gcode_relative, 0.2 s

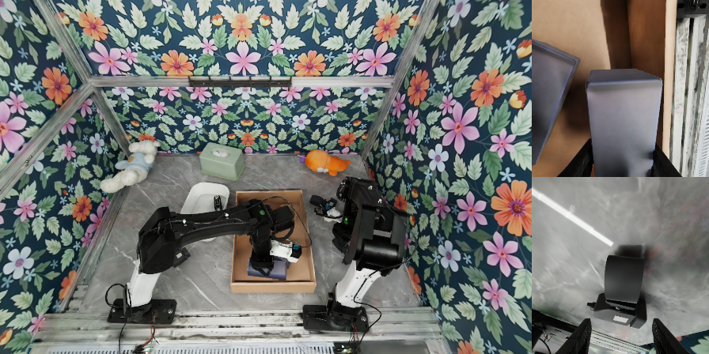R 235 -370 63, -26 -8 -96, 61 -78 -10, 55. L 123 -85 93, -28 -15 -95, -96 9 27, 49. Camera -157 -83 882, 64 1 -77, 3 -100 1

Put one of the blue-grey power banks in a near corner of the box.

T1 G91 G1 X0.0 Y0.0 Z0.0 A0.0 B0.0 C0.0 S55.0
T2 G91 G1 X0.3 Y1.7 Z22.2 A2.6 B-1.1 C7.4 S6.9
